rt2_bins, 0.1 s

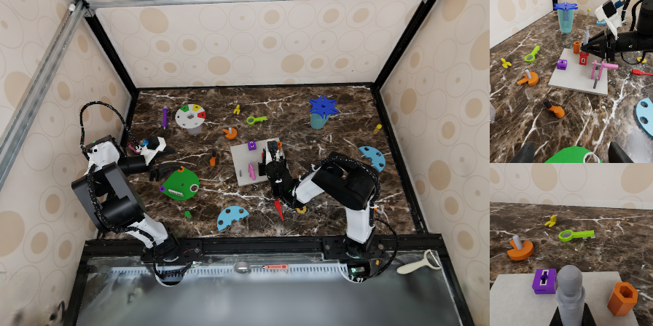R 347 -31 80, 95 18 -25, 19 -98 -1, 14. L 266 287 179, 35 -85 -39, -92 -38 1, 62. Camera -150 43 923, 47 1 -88, -2 -100 -2

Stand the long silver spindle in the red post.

0 128 128 128 128 128 128 184 128 128 128 128 128 128 88
